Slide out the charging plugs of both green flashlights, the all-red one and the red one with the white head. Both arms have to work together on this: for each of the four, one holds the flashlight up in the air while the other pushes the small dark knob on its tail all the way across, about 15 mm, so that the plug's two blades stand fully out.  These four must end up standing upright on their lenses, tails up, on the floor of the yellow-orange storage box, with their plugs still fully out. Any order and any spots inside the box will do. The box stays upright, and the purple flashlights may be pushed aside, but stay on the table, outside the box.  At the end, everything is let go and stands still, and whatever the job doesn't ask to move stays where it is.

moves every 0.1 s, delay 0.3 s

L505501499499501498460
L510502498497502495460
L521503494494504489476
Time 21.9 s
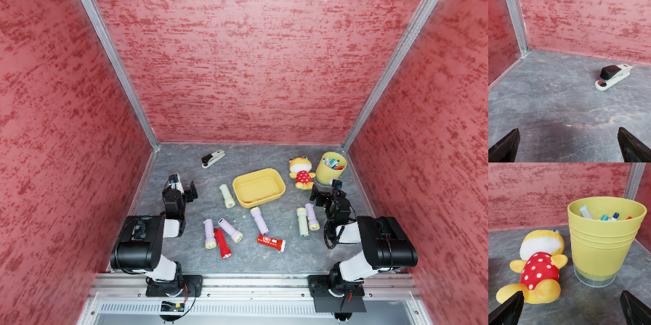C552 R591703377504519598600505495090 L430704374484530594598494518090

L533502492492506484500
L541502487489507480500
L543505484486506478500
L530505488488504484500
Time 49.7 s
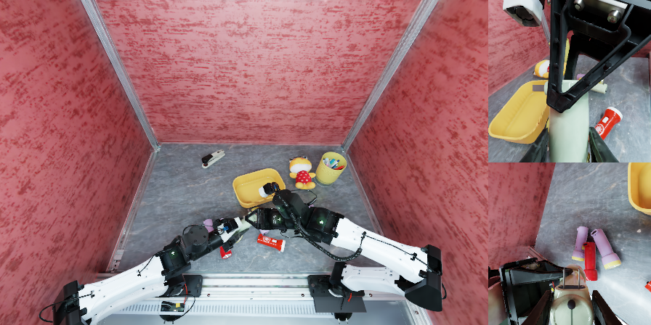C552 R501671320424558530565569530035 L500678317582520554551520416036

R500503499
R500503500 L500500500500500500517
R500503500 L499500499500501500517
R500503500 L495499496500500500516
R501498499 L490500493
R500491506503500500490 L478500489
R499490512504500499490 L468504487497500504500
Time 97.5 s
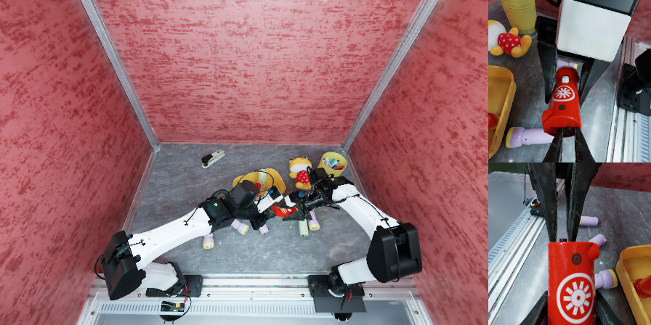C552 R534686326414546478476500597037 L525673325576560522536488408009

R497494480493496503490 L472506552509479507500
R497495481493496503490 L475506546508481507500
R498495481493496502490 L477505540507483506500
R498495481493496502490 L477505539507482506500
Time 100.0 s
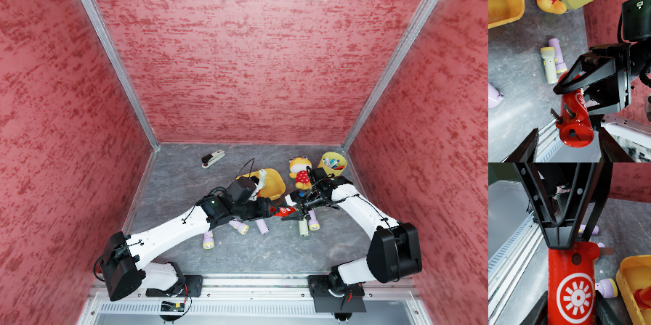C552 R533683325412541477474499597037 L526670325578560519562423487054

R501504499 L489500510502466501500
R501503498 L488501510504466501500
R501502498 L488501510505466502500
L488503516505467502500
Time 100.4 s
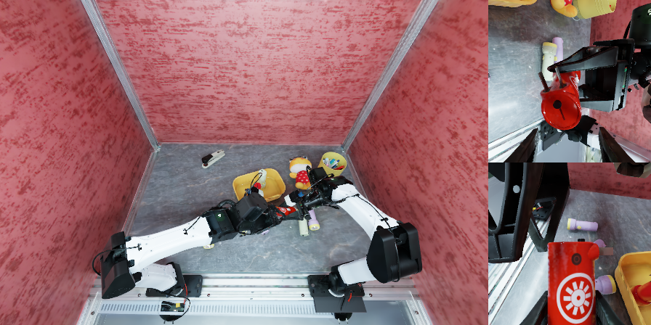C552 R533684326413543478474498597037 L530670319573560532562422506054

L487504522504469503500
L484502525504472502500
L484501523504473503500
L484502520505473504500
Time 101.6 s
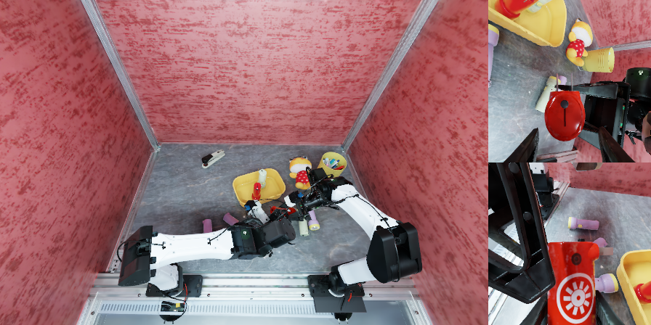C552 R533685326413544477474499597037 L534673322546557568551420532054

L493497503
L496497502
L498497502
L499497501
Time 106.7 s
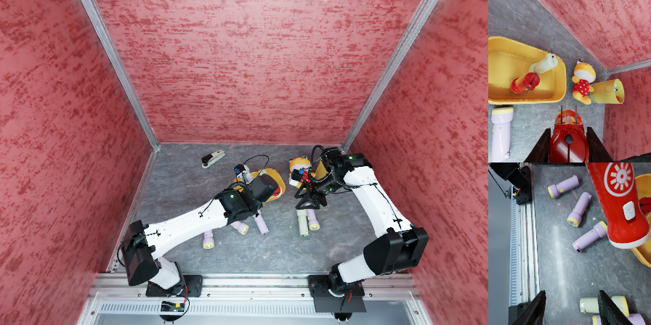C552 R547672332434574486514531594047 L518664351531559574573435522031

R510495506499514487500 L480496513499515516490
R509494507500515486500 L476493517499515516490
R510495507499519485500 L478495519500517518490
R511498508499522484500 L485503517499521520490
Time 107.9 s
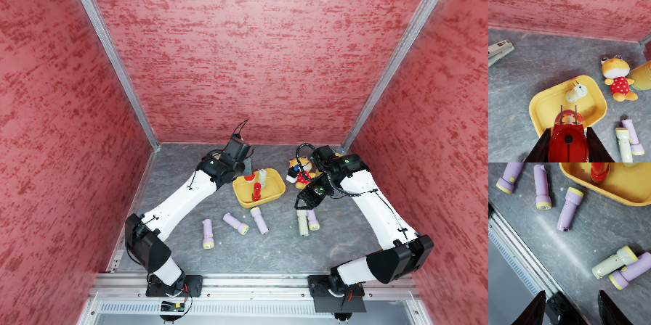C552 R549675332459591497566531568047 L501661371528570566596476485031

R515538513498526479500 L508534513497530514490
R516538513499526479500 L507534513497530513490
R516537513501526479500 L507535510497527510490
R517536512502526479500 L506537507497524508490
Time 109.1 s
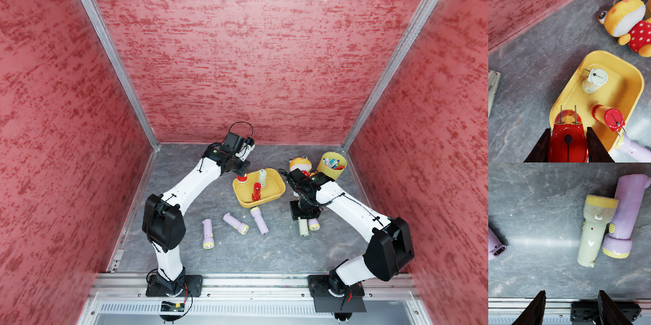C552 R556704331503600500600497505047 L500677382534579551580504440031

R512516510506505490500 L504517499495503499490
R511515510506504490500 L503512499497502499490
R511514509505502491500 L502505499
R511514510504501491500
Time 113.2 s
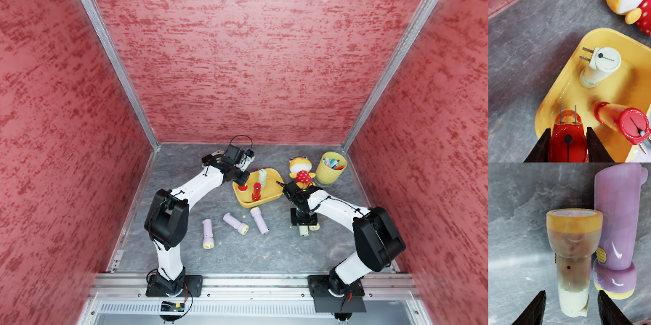C552 R564724335518598506598482493047 L500695381537581546578501437031

R501511506 L500526501
R502507505500500501493 L500524500497500501490
R504505503500500501493 L500525499496500502490
R504504502 L499525498496500502490
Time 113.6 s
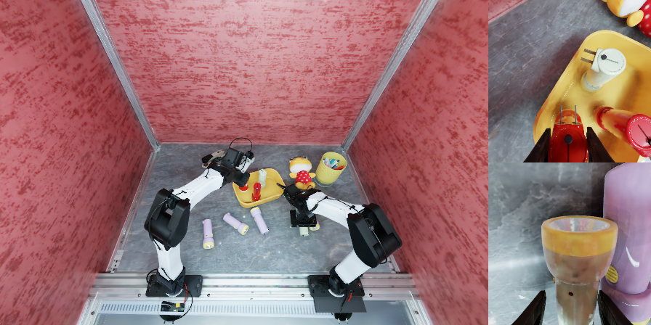C552 R565729336518598507598483493047 L501697382538578549578502437031

R503503501 L499524498496500502490
R501502502500501501460 L499523498496500502517
R500502502500501501460 L499523497496500502517
R501502502500501500465 L499521497496500502515
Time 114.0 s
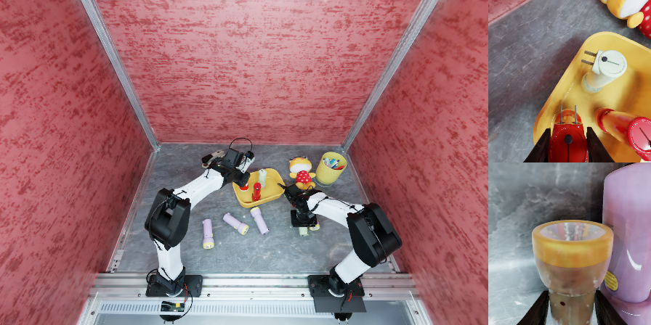C552 R566730336517598507598483494040 L501697382539578550578502437031

R501502502500501500465 L498516497496500502500
R501502502500501501465 L499509498
R501502502 L499503498
R500502501
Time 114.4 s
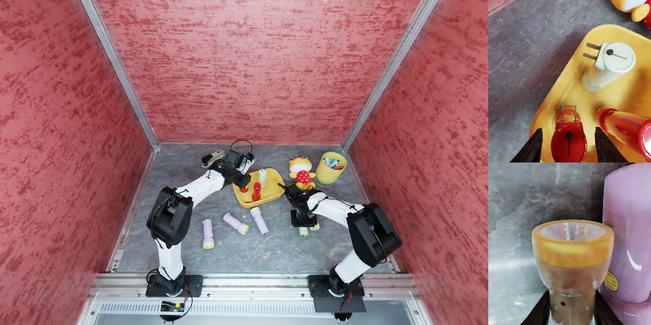C552 R566730336517598507598483494036 L501702382538579548578501437047

hold
R501495500 L498496496
R501489500 L495492494
R500472501 L490481487
R499456502 L486470481
R494449506501503503490 L488461478502500498500
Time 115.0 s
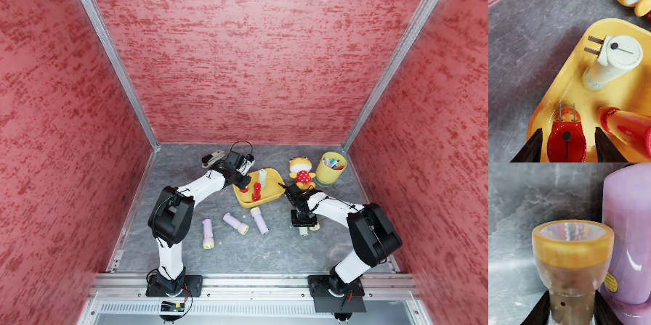C552 R566730336517598507598484493036 L501703382537580547578501437047

R491449506500506505490 L492457479504500497500
R486462507498511509490 L502465480505501496500
R482473508496515512490 L511475481505502495500
R478481511495518514490 L518482480505502494500
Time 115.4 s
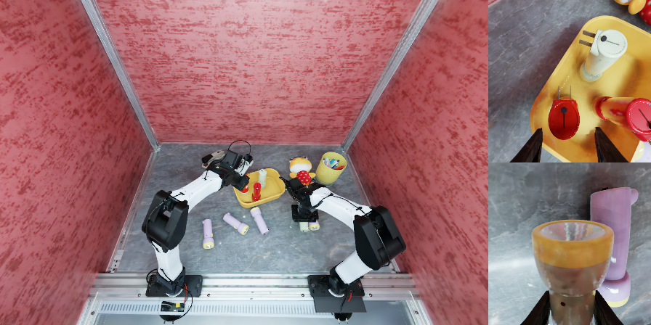C552 R564720339515599507599486492036 L499697378537580547578501437047

R474486514493520515490 L523480482507502493500
R472485516493521516490 L523474486509501491476
R471483517494521517490 L523469489510501490476
R472482517494522517490 L522467489511500489488
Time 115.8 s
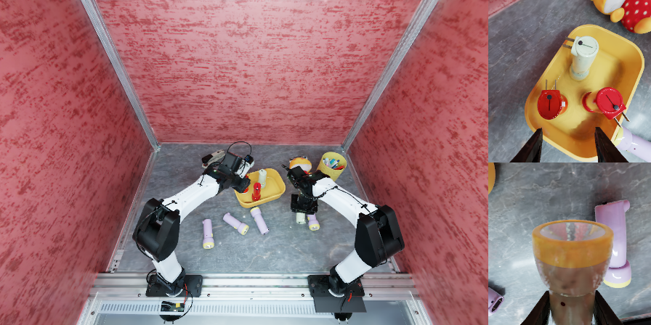C552 R559712344504600505598497479036 L501693371541578548576500435047

R472481517493522518490 L522468488511500489500
R472481518492521518490 L521469486510501489500
R472480519491521518490 L521468486510501488500
R473479519491520518490 L520467486510501488500
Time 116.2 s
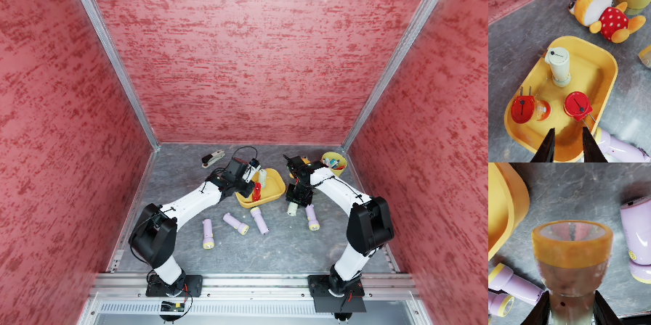C552 R551708352489599501591511460036 L508689366547572550574498433023

R473478519490520518490 L520467485510500487500
R475478518489520518490 L519467485509500487500
R477479516490518517490 L516469488508500488500
R481482511491514514490 L512471492507500489500
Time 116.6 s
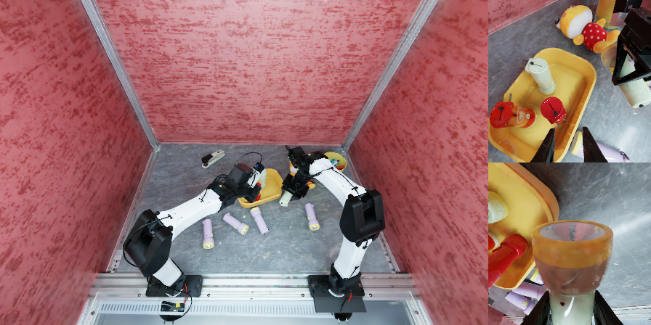C552 R543703360472596499579522442036 L515686360554565553572496431023

R483483508492512512490 L510475497507499491500
R485484507492510511490 L509480499506499493500
R487485507493509510490 L509482500505499494500
R489486506494508509490 L508484501505500494500
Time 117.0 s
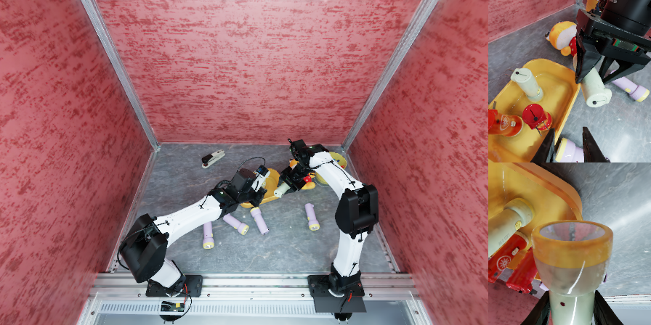C552 R538698367459591497564527429036 L519682356560559554570493429023

R490487505495507508490 L508486501504500495500
R491489503496505506490 L506488501504500496500
R491489503496504506490 L507491502503500497500
R491489504496504506490 L508494504503500497500
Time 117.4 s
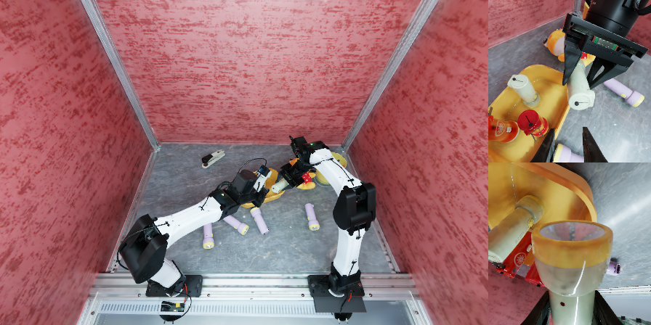C552 R536696370452587497556528422036 L522680355562555556570492429023

R492489505496504506490 L508495505503500497500
R493490503497503505490 L508494504503500497500
R494492501498502504490 L506492503503499497500
R495493499498502503490 L505490502503500497500
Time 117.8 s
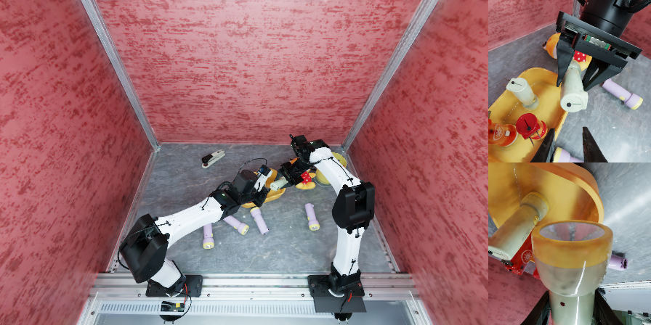C552 R535694372448585496552528419036 L523680356563554556570492429023

R495493499498501503490 L504491502502500498500
R495493499499501503490 L504491502502500498500
R495493499499501503490 L504491502502500498500
R496494500 L504491502502500498500
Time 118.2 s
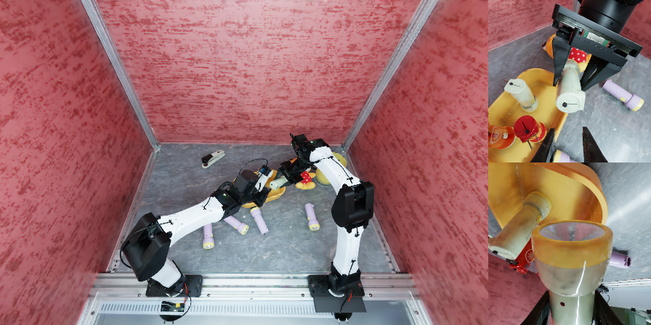C552 R534693372447585496550528418036 L523681356563554556570492429023

R497495500 L504491502502500498500
R498497500 L503492502
L502494501
L500497501
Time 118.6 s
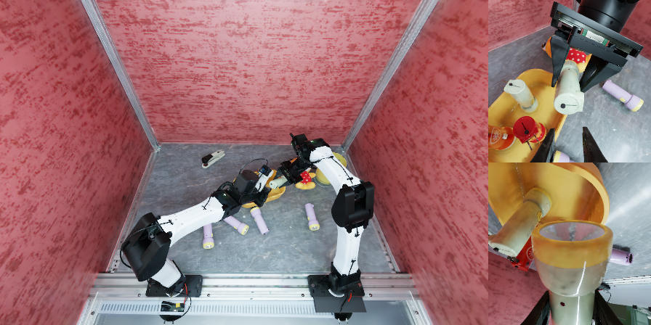C552 R533692372445583496549528417036 L524680356563553556570492429023

hold
hold
L499501503502499501500
L498502506503498502500
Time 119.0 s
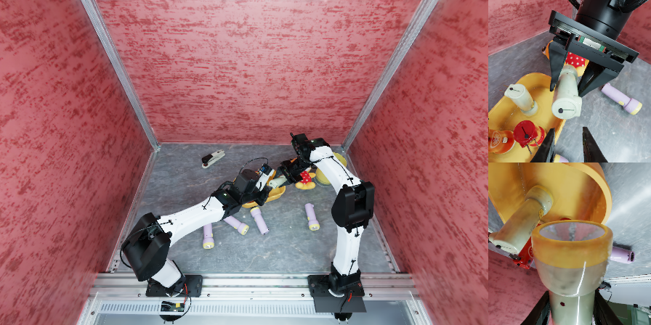C552 R533692372444583496548528417036 L524679357564552557570492429023

L497503508504498502500
L497505509504498503500
L501507510504499504500
L503508510504499504500
L503507508503499503500
L503504507503500502500
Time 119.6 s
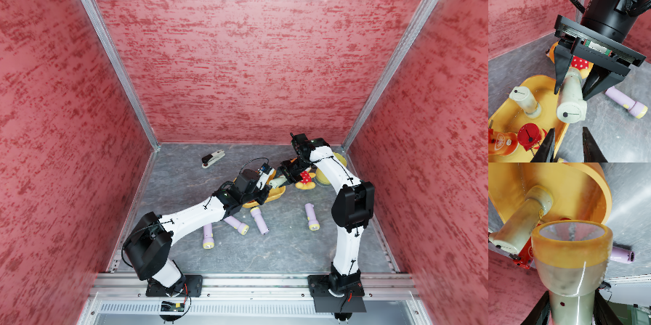C552 R533692372444583496548528417036 L524679359562551560571495430023

L504502505
L506502505
L506504505
L506504505
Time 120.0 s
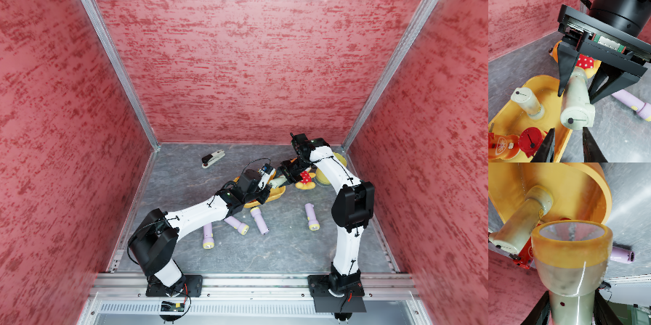C552 R533692372444583496548528417036 L525681361560551561572497431023

L505504505
L503503503
L502502502
L501502501
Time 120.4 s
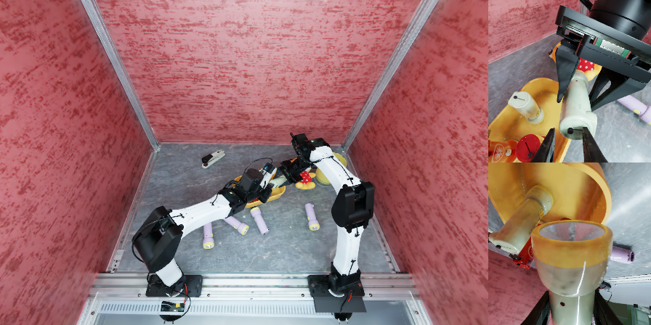C552 R533692372445583496548528417036 L527682363560551562572498431023

L501502501
L501502501
L501502501
L501502501
L501502501
hold
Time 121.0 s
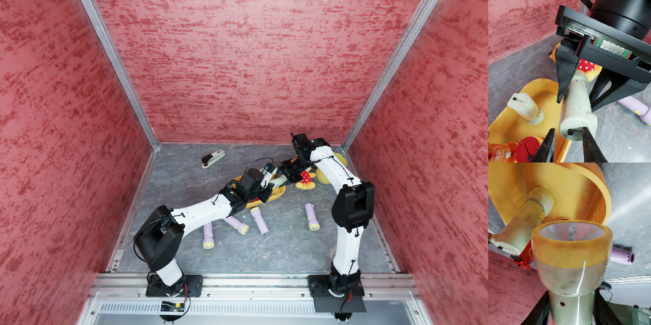C552 R533692373445583496548528417036 L527683363560550562572498431023

hold
hold
hold
hold
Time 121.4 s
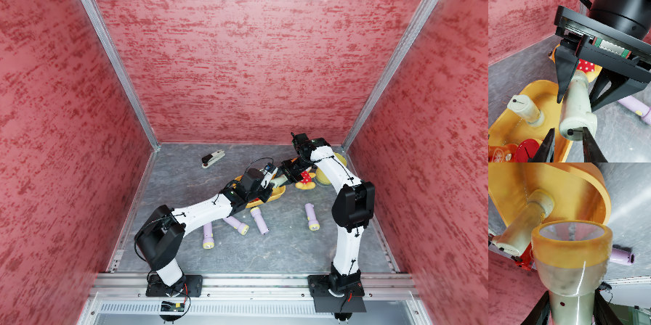C552 R534692373445583497548529417036 L528683363560550562572499431023

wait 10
L499501499499500500485
L499501499499500500485
L499501500500499500493
hold
L498501501
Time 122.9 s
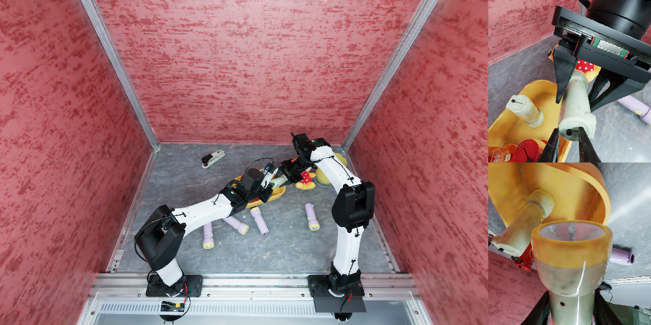C552 R534692373445583497548528417036 L528683363561550562572499430012

hold
R498498502501500501490 L503500494498506498500
R497498505502500502490 L508499487495513496500
R495497509504501502490 L516498479494516495500
R492496514506501503490 L523497470494518494500
R490495518508501504490 L527496463495519495500
R488493521509501506490 L533495455495521494500
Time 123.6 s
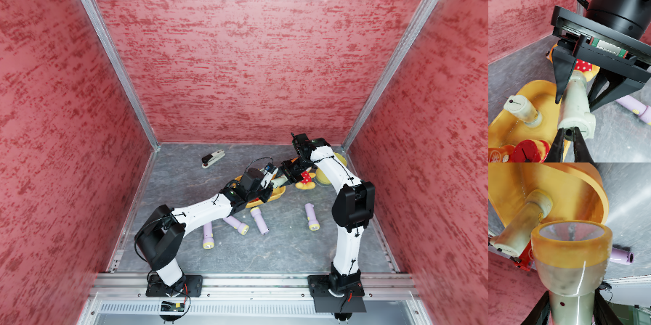C552 R534692373445583496548528417036 L528683363563550559570497428007

R487492523510501506490 L536494451494523493500
R485492525511501507490 L538493446494524493500
R485492525511501507490 L532493452494522493500
R485491526511501507490 L528493457494520494500
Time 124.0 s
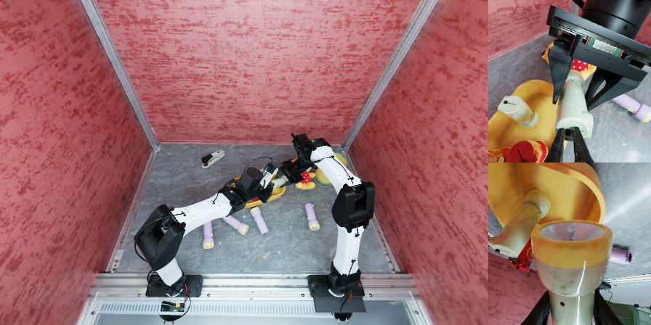C552 R534692372446584496548527416036 L529683361565550557567495426007

R485491526511501507490 L527493457494520494500
R485491526511501507490 L527493457494520494500
R485491526511501508490 L526492456494520494500
R485491526511501507490 L525491455494520494500
R486492522510501507490 L520491459495518494500
R488493519509501506490 L514490464496515495500
R490495515507500505490 L508490470497511496500
R493496511505500503490 L501491477498507498500
R496498508504500502490 L495492488499502499515
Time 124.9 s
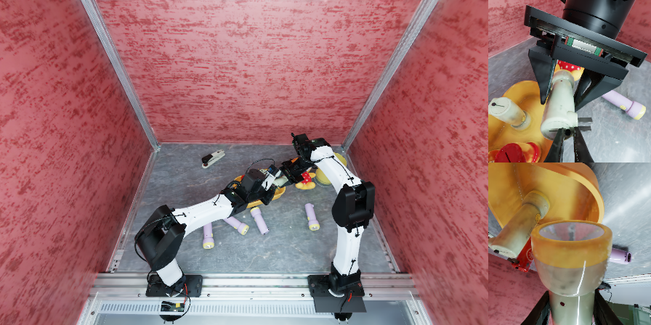C552 R535692372446584495548526416036 L531683359567550555565495425008

R500499506503500500490 L490494497501497501515
R502500505502500499490 L486495504502494502508
R503501505 L486496504486483488532
R503501505503500498490 L489496502469474474532
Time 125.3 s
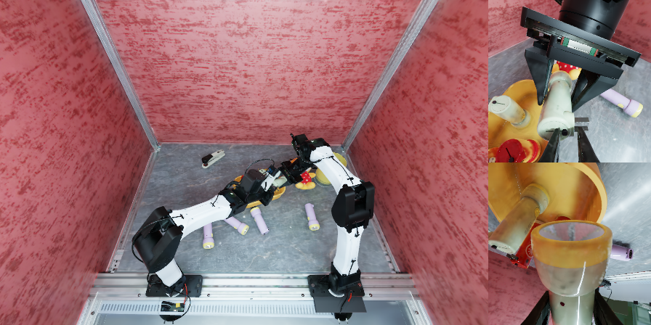C552 R533692371444583494548527416036 L531682358567550554565495424018

R503501506503500498490 L492495499456466462517
R503501508504500498490 L493495497450462456500
R505501510505500498490 L493495497447460453500
R505501511505500498490 L494495497445460452500
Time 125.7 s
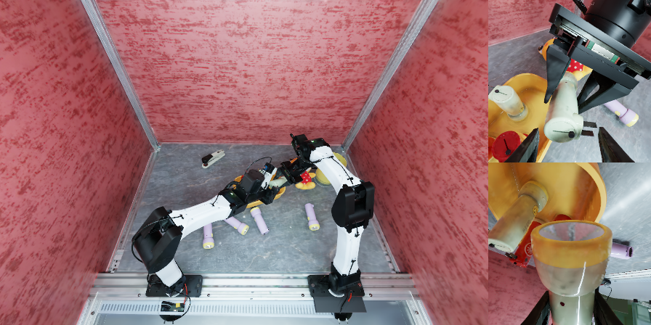C552 R533692370443582493548526416036 L530682359565551557574476437053

R505501511505500498490 L496496496462464463500
R504501510505500498490 L498496495478468475500
R503501509504500498490 L499497496490471486500
R502501507503500499490 L500497496497473491500
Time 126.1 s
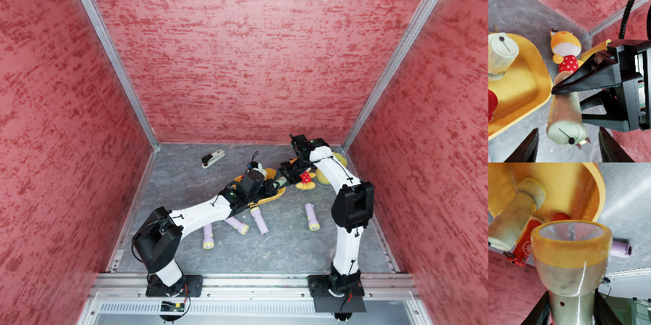C552 R532691370443582492548525416036 L530681359564552557567427490054

R502501505 L498498501500472494500
R502502502 L497499504502472496500
R501502501 L498496505503472496500
R501502500 L497494505504472496500
